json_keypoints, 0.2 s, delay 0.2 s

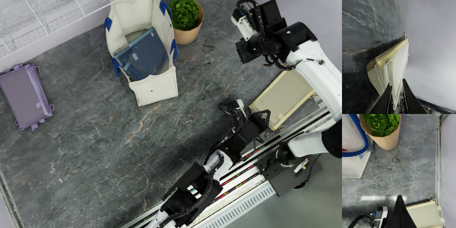R 361 -321 194, 45 1 -89, 0 -100 0, 0. L 154 -327 35, 19 -93 -32, 7 -31 95, 19. Camera 102 87 1010, 22 -13 -97, -51 -86 0
{"right": {"points": [307.6, -321.6, 301.0, 361.4, -310.9, 193.8, 361.4, -330.9, 193.7]}, "left": {"points": [131.3, -215.2, 73.3, 155.8, -332.7, 53.8, 153.1, -320.5, 16.5]}}

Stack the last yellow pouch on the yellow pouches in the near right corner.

{"right": {"points": [307.6, -321.6, 301.2, 361.4, -311.0, 194.0, 361.5, -331.0, 194.0]}, "left": {"points": [132.1, -226.5, 113.3, 157.4, -337.9, 70.4, 152.5, -315.5, 32.4]}}
